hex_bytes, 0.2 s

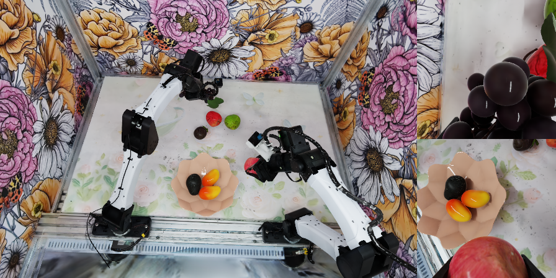R 171 789 366, -59 77 25, 60 21 77, 61. L -14 830 728, 31 85 42, 8 42 -90, 50. Camera 982, 2 86 51, 100 -2 0

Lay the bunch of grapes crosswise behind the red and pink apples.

8008008008008008009957588FA9B87877557DBE62
